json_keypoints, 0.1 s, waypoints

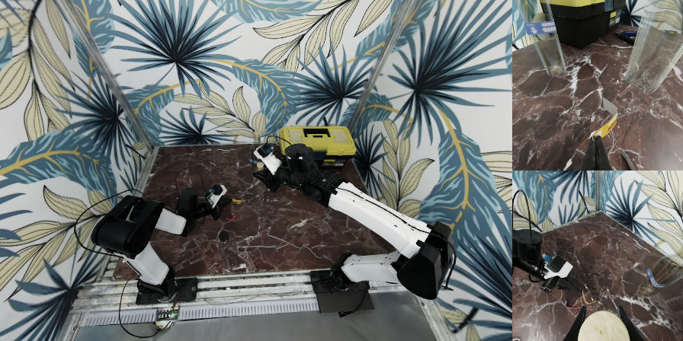R 299 -29 289, 54 71 -45, 80 -60 2, 27. L 314 94 78, 48 -81 -33, -86 -51 1, 0. Camera -118 2 813, 63 -3 -78, -5 -100 0
{"right": {"points": [233.4, -113.9, 343.3, 280.0, -14.9, 288.9, 317.3, -42.8, 290.0]}, "left": {"points": [256.3, 191.6, 118.4, 305.2, 89.0, 78.4, 322.5, 99.3, 78.3]}}

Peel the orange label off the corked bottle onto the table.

{"right": {"points": [201.4, -107.4, 344.7, 262.2, -15.4, 296.2, 277.9, -27.7, 296.8]}, "left": {"points": [269.0, 193.0, 107.2, 320.9, 93.4, 63.7, 337.7, 104.2, 63.6]}}
